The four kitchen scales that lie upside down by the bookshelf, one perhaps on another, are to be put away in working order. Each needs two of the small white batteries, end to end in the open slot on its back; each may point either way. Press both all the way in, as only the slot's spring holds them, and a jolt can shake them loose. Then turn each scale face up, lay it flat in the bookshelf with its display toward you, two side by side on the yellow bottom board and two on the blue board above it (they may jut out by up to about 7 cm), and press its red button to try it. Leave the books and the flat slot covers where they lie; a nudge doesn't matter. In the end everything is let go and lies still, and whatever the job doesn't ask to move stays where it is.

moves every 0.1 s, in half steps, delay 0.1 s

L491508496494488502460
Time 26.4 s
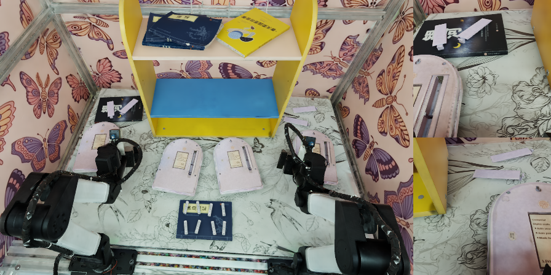C556 R576690364513543589599503484094 L416691376489539592599509508094

L481514493488474501460
L483514484487458504460
L490502480487444504481
L513476463497436505490
L526458443506430507500
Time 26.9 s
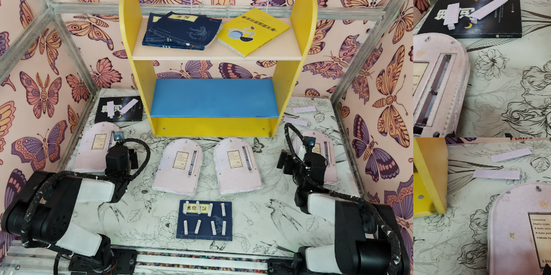C556 R576690364513543589599503484094 L418694372471546584596513525037

L547446414521440502500
L558442395532450497500
L561454375539470489500
L565462370543486482500
L563480368533506478500
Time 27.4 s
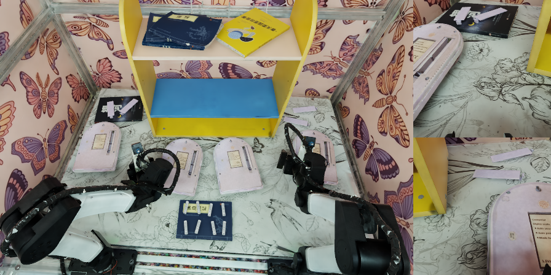C556 R576690364513543589599503484094 L439687353463536586592502539037

L558502365523520479500
L555520368504532491500
L556528372488540503500
L561526377470544521500
L572522380455546531500
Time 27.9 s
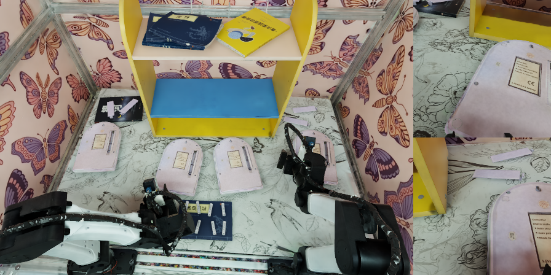C556 R576690364513543589599503484094 L459690327494537593599490510037

L568514387445542532500
L551514394441540533500
L525514418450532529500
L512514439460526520500
L498510469475516515500
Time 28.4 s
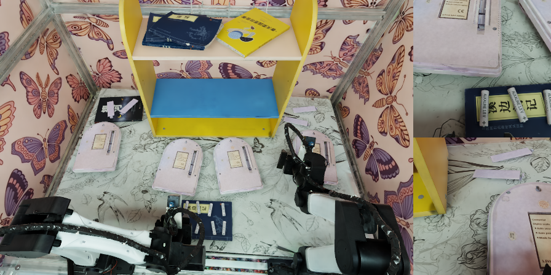C556 R576690364513543589599503484094 L475691309513563577599496486037

L495506491488510510500
L492504502494506510500
L489504505498504509500
L485504506499502511500
L482504503501502510500
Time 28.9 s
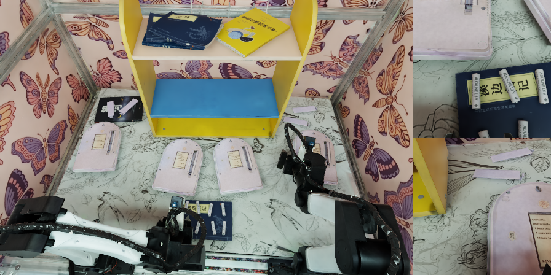C556 R576690364513543589599503484094 L476692307516567573598496483037

L482502503501502510500
L482502503501502510500
L482502503501502510500
L482502503501500510500
L484502502500500508500
L486502502500500508500
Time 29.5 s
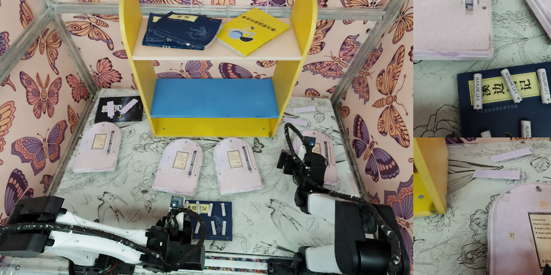C556 R576690364513543589599503484094 L475693308515567573598498482037

L490502501500500506500
L494500500
hold
hold
hold
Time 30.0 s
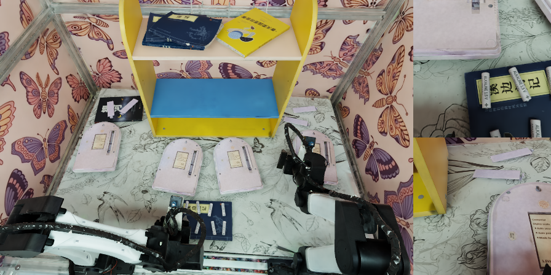C556 R576690364513543589599503484094 L473693308512568573598501482037

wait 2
L507502504
L512504505501502496500
L518510514502502493500
L523518516502502493500
L522528527504500493500
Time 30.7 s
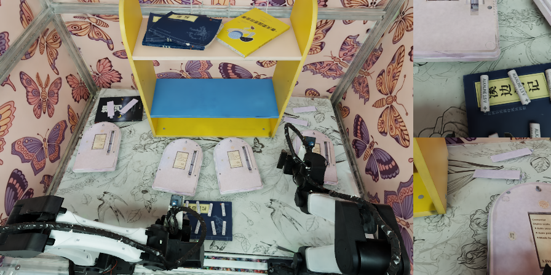C556 R576690364513543589599503484094 L474694309513567573598500482037

L523534531505500495500
L519540532505500496500
L521540530505500496500
L520538526505500495500
L516538520505500495500
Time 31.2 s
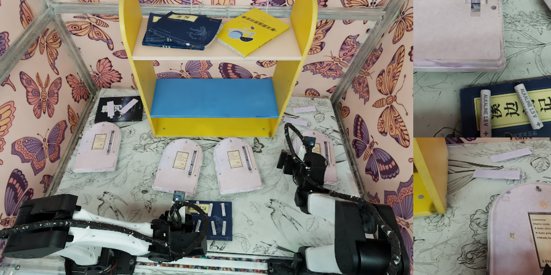C556 R576690364513543589599503484094 L475701315512566574599500484037

L513534515
L511532509503502497500
L510528506
L507526504
L504520501502500499500
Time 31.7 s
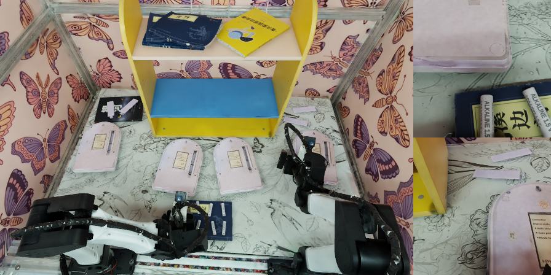C556 R576690364513543589599503484094 L475706317512565575599500484037

L500520500
L498518499
L497518497
L497518497
L497518497
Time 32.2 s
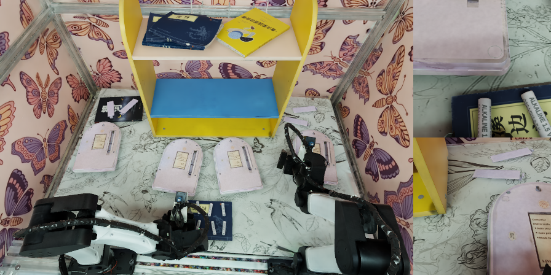C556 R576690364513543589599503484094 L476706318512564576599499484037

L497518497
L497518497
L496518495
L496518493495502504500
L496518493493502504500
L495518491493502504500
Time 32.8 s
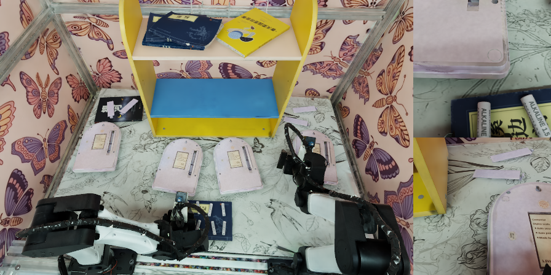C556 R576690364513543589599503484094 L476706318512562577599499485037

L495518491493502504500
L495518491493502504500
L495518491493502504500
L495516491493502504463
L495516491493502504463
L495518491490502503484
L497518488490502503492
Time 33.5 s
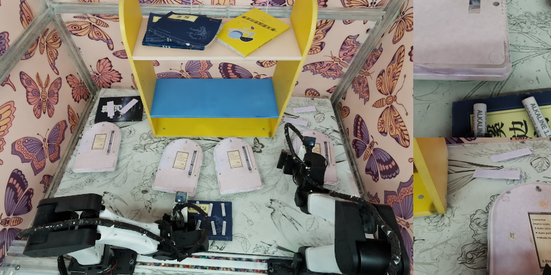C556 R576690364513543589599503484094 L476706319512561578599500485009

L497516488490502503492
L497516490490502503492
L495516491491502505492
L495516489491502505492
L493514490491502507492
L490512488491502507492
L487502489490502509492
L484492488491502511492
L486472487491502511492
L488456487492502508492
L495444491
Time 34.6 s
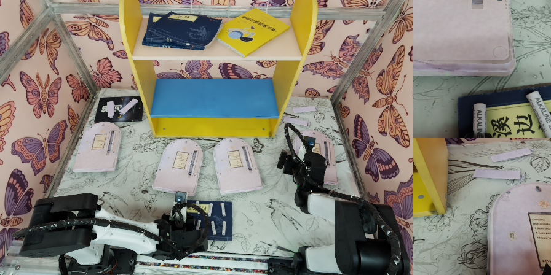C556 R576690364513543589599503484094 L474706317509566574599504484009

L504434499501498498492
L518432503507498490492
L522434506511498487492
L519446509511498487492
L520452511511498487492
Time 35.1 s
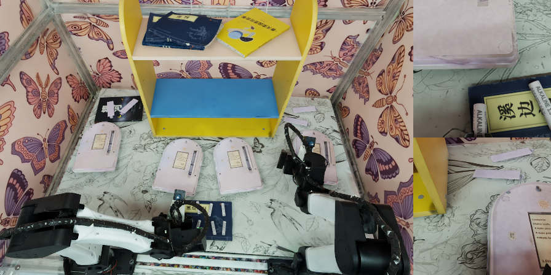C556 R576690364513543589599503484094 L473701315508570571598506484009

L520454511511498487492
L520454511513498486492
L520454511513498488492
L520454513513498488492
L518460512513496488492
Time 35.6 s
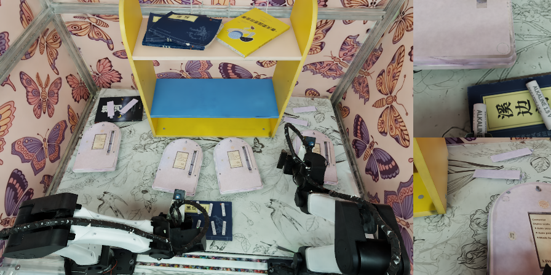C556 R576690364513543589599503484094 L474700315510569571599503483009

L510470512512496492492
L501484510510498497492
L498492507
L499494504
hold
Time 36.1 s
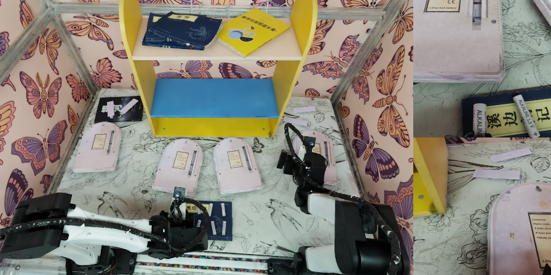C556 R576690364513543589599503484094 L475696317511565575599500485005

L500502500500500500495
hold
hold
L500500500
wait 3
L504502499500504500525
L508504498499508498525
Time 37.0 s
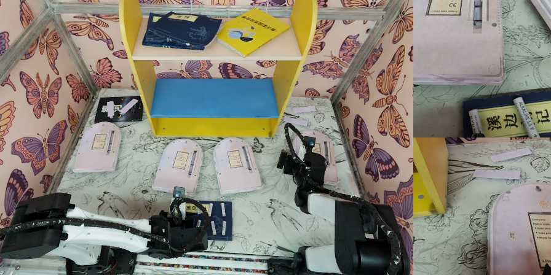C556 R576690364513543589599503484094 L475695317511565575599500485006

L507512494499514498518
L502522491499520498500
L495534489498522499500
L497540488496524499500
L502542493495520497500
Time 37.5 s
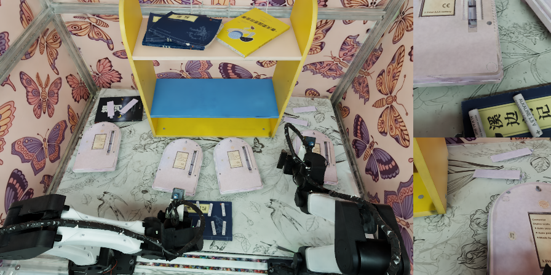C556 R576690364513543589599503484094 L474698316518563575597500476024

L505544495495516497500
L508542498495510497500
L504542501494506500500
L502540499492504502500
L495536497493504504500
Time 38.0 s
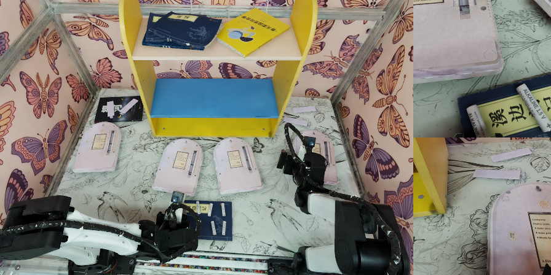C556 R576690364513543589599503484094 L474703317522563575596500472024

L496528495492504502500
L496526495492504502500
L496524495493504504500
L496524493493504504500
L494524493493504504500
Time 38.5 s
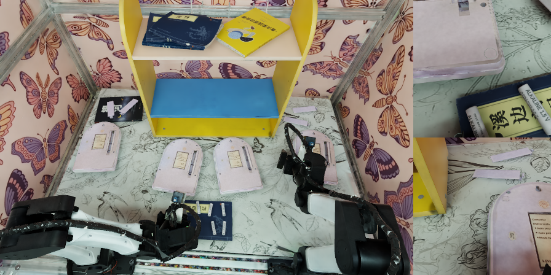C556 R576690364513543589599503484094 L474704317523563575596500471024

L494524493493502504500
L495520495495502504500
L495516495495502504500
L497508497
L495508495
